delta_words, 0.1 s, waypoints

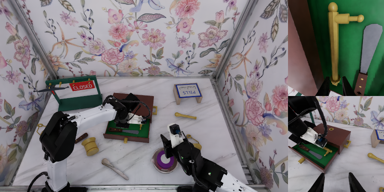R 100 691 353, -39 32 86, 91 1 41, 40. L -101 796 494, -1 92 39, -12 38 -91, 22. Camera 865, 0 77 64, 100 0 0

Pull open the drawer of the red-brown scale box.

R right 1 up 1 tipaway 0 open 1 L right 2 up 12 near 10 tipaway 1 tipright 2 open 1
